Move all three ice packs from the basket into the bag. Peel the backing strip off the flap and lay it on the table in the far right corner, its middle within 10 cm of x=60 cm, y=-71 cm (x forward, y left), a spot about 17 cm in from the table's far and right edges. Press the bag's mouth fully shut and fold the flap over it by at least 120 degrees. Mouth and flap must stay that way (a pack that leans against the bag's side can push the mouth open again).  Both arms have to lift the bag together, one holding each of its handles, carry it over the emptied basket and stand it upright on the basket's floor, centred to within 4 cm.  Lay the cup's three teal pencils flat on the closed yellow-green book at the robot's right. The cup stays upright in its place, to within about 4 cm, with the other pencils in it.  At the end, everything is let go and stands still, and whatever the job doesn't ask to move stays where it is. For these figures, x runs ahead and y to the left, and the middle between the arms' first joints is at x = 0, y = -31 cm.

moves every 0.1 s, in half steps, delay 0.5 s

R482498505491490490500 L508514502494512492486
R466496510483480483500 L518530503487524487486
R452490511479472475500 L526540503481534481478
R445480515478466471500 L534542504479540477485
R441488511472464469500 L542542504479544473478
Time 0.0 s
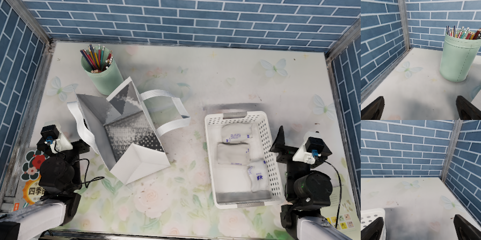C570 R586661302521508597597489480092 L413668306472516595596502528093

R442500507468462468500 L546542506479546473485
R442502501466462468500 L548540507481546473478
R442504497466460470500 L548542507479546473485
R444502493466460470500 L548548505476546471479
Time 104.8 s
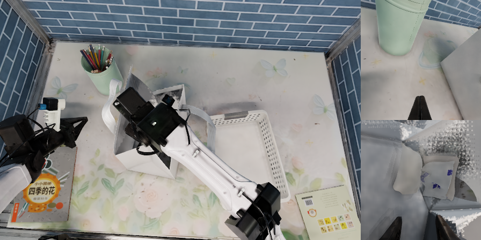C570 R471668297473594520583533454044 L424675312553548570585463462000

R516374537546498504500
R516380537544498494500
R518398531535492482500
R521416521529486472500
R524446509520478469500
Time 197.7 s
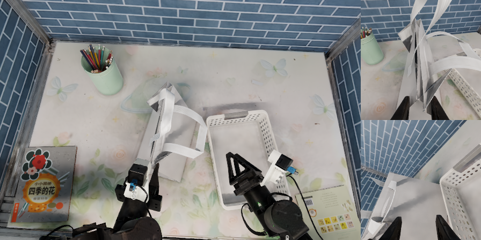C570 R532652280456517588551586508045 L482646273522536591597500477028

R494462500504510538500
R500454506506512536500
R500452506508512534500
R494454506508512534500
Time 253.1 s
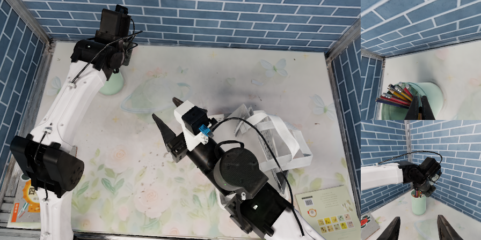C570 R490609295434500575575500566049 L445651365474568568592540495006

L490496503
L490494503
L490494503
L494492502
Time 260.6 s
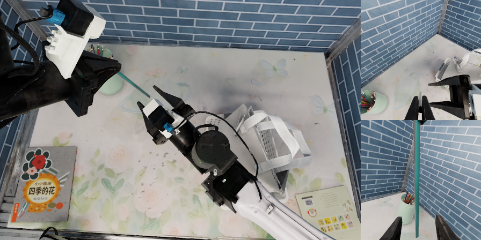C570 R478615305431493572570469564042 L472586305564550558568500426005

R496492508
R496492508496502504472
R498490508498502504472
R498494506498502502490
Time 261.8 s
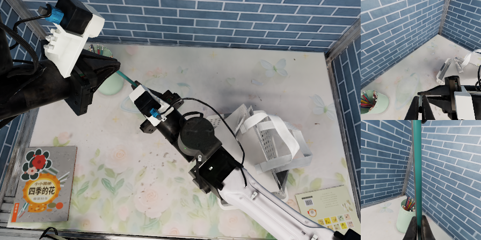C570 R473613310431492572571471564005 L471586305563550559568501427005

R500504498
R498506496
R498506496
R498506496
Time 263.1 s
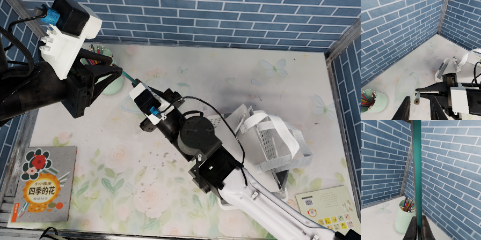C570 R473613310433492573572472563005 L470585304563550559568500427026

R574462506500508494495 L458516536508466498500
R568478504497508490495 L458516538508466498495
R570484504495508488495 L456520538508464500495
R584478506495510488495 L452532543504460500500
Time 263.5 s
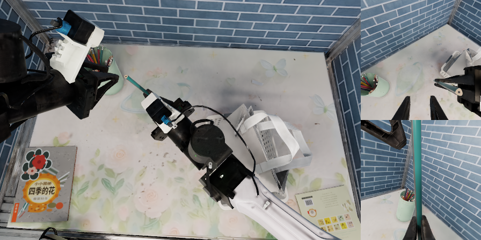C570 R481616307434497575572471563005 L466598308553560560577496436026

R572472502498508492495 L458522536504466500500
R572468498500508494495 L458524538504466500500
R574470498498508492495 L456532542504464500500
R586466499498512492495 L452550547500460500500
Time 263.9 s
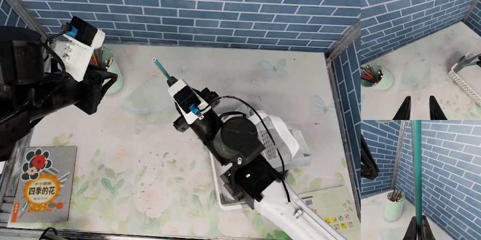C570 R493609310439497579576470558005 L462607313544563564585496447023

R572464498500510494495 L456540540500466500500
R570458492500510494495 L456540544502464500500
R574456492500510494495 L456548546500462502500
R588452493500512494495 L453564551498460502500
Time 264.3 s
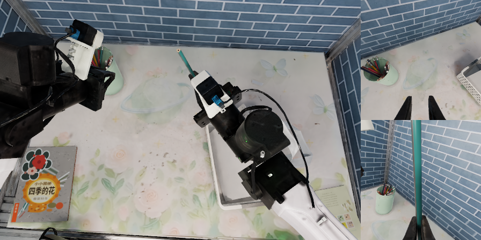C570 R505607313444501583578468553005 L459613317535564568590496457022

R574452490502510496495 L458552542498466502500
R571456484502510496495 L456552542498466502500
R573462482498510494495 L454550544500462502500
R587464483496512494495 L451560549498460502500
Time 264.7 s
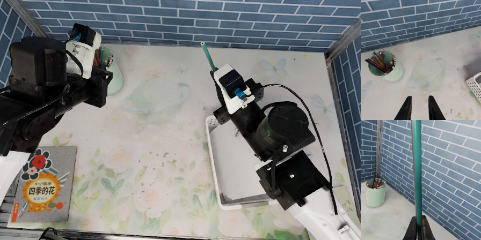C570 R516607315450507587581467549005 L455621321525566570595496469022

R571462484500510496495 L456554538498464502500
R569466476498510496495 L454554539498464502494
R571472472496510494495 L450554539498462502494
R583474472494512494495 L448562545498460504500
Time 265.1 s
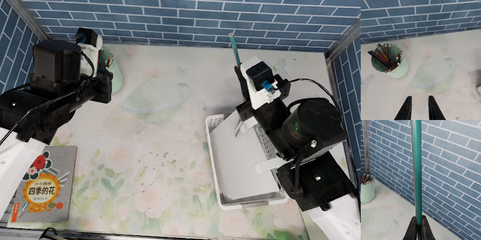C570 R529604316458510590584466543005 L452630326516570570598497481022

R569470474496510496495 L452554535498464504500
R564476467494510496495 L461532522500474504500
R566486462492510496495 L469506512504480502500
R578492458488514497495 L472496507506484502500
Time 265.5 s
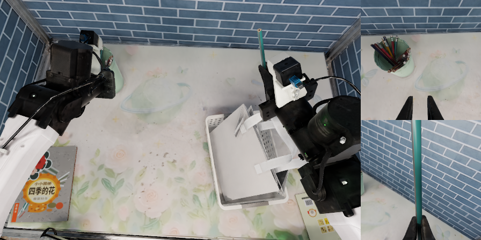C570 R541603316466515593586466538005 L449639332506572569600498494018

R562486463492512496495 L474498507504486502500
R556492459490510499495 L474498507504488502500
R558498455488510499495 L476498507504488502500
R569506450486514499495 L478500505504490502500
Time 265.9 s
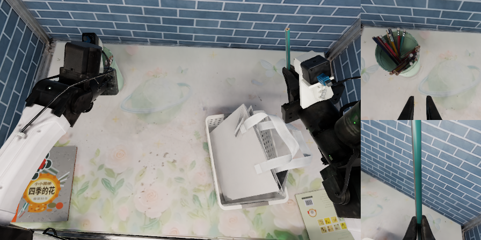C570 R554604315474521594589467532005 L446646336498575566600500504016

R554498457490510499495 L486502503502492500500
R548504453488510499495 L494504500
R547512449486510501495
R561518443482514501495
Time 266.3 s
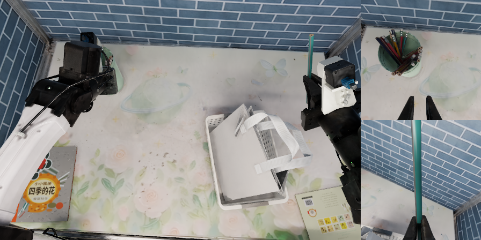C570 R565606312482528594591468526005 L444646336496574567600500507016

R543510450488510501495
R537518448486510503495
R537528446482510503495
R545540438478514505495
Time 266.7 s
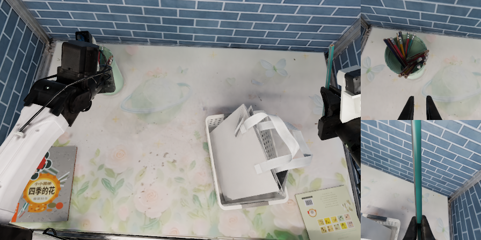C570 R576610307491536593593470521005 L442646337493573568599500511016

R535536448482512503495
R529542446480510505495
R531548442478512507495
R541556436476516507495
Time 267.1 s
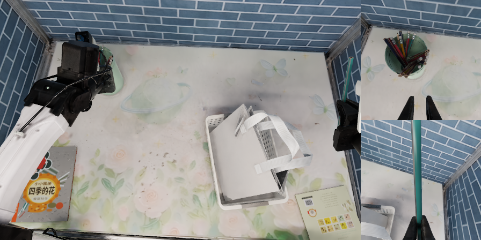C570 R585614301499544590595473514005 L442646337493573568599500511016

R525542447482510507495
R519542447482510507495
R521546443480510507495
R530556432478516509495
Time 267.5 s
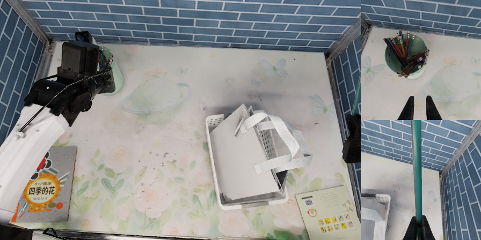C570 R593619295506552585597476508005 L442646337493573568599500511016

R517542447482510507495
R513544447482510509495
R515546443482510509495
R524558433479516511495
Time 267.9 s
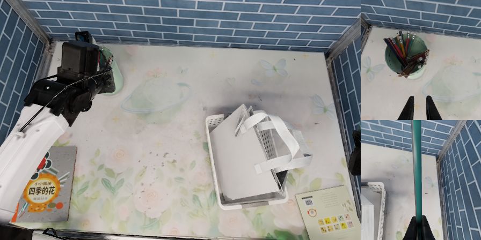C570 R600627288512561578598480501005 L442646337493573568599500511016

R513544447482510509495
R507542450482510509495
R511546443482512509495
R518562433477516511495
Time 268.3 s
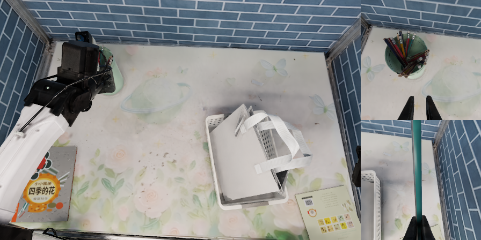C570 R606634281516569571598483494005 L442646337493573568599500511016

R511546445482512509495
R507544446482512509495
R511550441480514509495
R518564429477518511495
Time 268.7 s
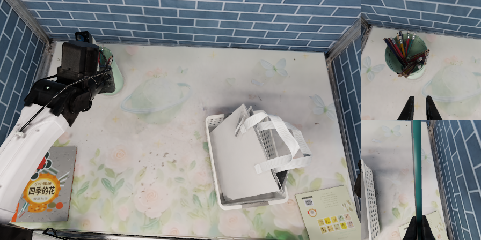C570 R610642274519576563598487487005 L442646337493573568599500511016

R509548445480512509495
R505550446481512511495
R507554442479514513495
R510568429475518515495
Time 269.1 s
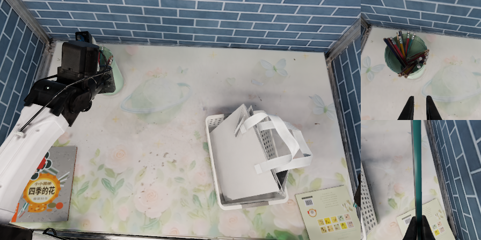C570 R614650266520582554597490479005 L442646337493573568599499511016

R505554444479512513495
R501552446481512513495
R503554442481514513495
R506564432479518515495
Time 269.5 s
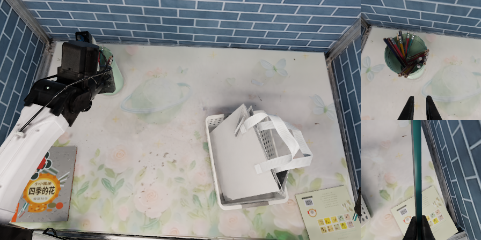C570 R618657258521587545595492471005 L442646337493573568599499511016

R503552446483512513495
R502542454485510511495
R502534462488508509495
R500534462488508509495
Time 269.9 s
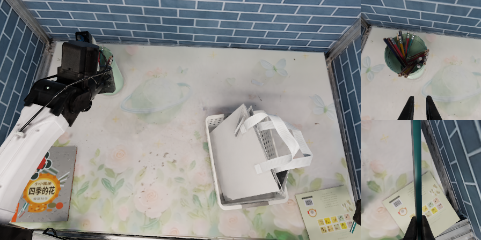C570 R620666250520592535593494463005 L442646337493573568599499511016

R496532464490506509495
R494526470490504509495
R495520474492504508495
R493518476492502508495
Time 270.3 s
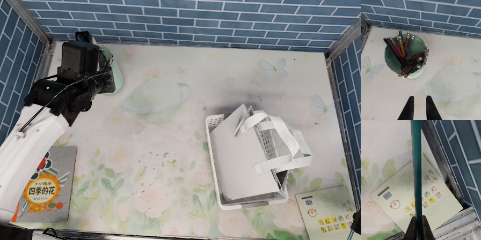C570 R622674242517595525589496455005 L442646337493573568599499511016

R491518476494502508495
R489518477494502508495
R489518479494502508495
R489514483494502506495
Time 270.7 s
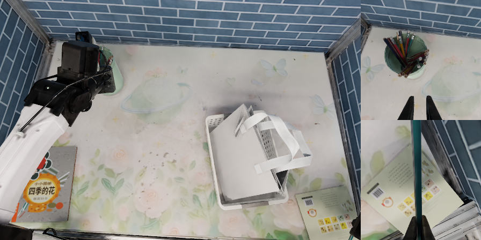C570 R624678238515597521587497451005 L442646337493573568599499511016

R487510487494500506495
R487508489496500506495
R485506489496500506495
R485506491496500506495
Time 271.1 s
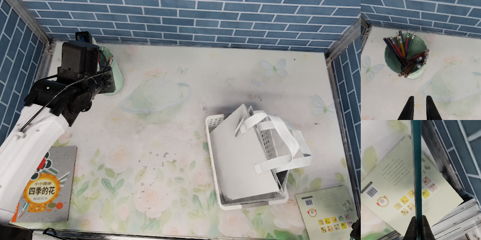C570 R624680236514597519586497449005 L442646337493573568599500511016

R483506491496498506495
R485504491498498506495
R486502493498500506495
R490500495
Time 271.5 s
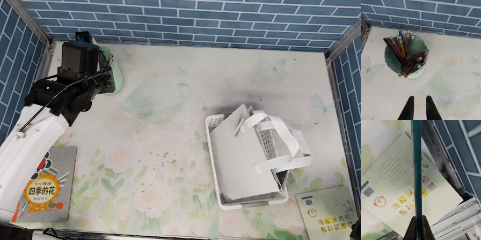C570 R625681235514597518586497448005 L442646337493573568599500511016

R492500498
hold
hold
hold
R502498502
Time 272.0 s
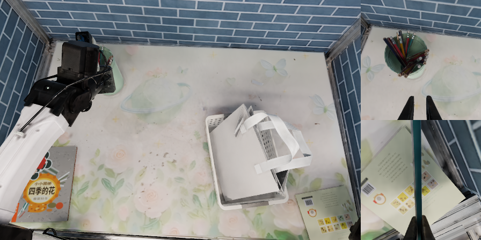C570 R624682234512598516586498448005 L442646337493573568599500511016

R502498502
R502498502
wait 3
R494528504494498502495
R490558507488498507495
R492556502488500507495
R500560502486502507495
R508558502486504503495
R510556503488504501495
R508548502492504498495
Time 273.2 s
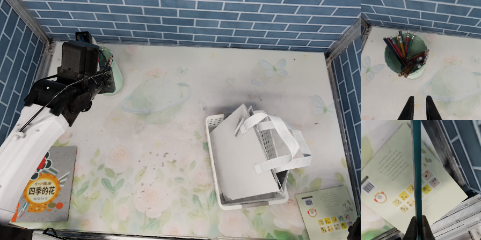C570 R622683234510598515586499449005 L442646337493573568599500511016

R514526499496506494495
R514514501498504494495
R512508501496504496514
R508508500496504498510
